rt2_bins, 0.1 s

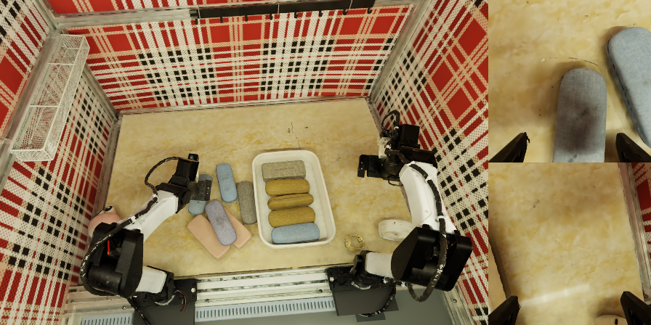R 297 -390 167, 39 -9 -92, -22 -98 0, 92. L 331 206 74, 51 -8 -86, -19 -98 -2, 81. Camera -115 46 977, 51 -2 -86, -7 -100 -2

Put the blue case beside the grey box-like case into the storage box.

0 128 128 128 128 128 128 0 133 128 123 128 128 126 45
